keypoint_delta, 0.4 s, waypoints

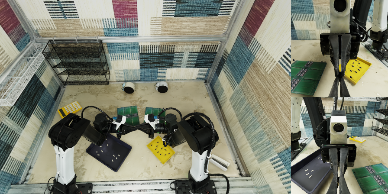R -46 752 404, -100 1 6, 6 2 100, 4. L -68 773 405, 100 1 -5, -5 -3 -100, 3. Camera 884, 0 77 63, 100 1 0

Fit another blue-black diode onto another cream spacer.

R500499500497499460502500539 L500500499500499505499499496
